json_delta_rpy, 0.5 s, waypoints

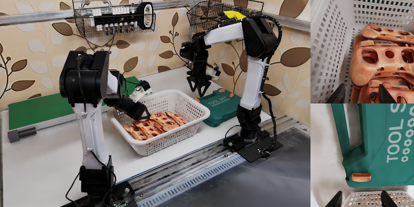R 274 -258 104, -1 0 -100, -100 3 1, 53. L 261 21 86, 5 -75 -66, -99 -12 7, 44. Camera -474 383 634, 74 -42 -52, -49 -87 -1

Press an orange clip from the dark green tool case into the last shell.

{"right": {"position": {"x": 1.6, "y": -1.7, "z": -21.7}, "rotation": {"roll": 0.5, "pitch": -0.4, "yaw": -0.6}, "grip": 0.57}, "left": {"position": {"x": 3.0, "y": 5.8, "z": 41.1}, "rotation": {"roll": -0.8, "pitch": -1.2, "yaw": 3.8}}}
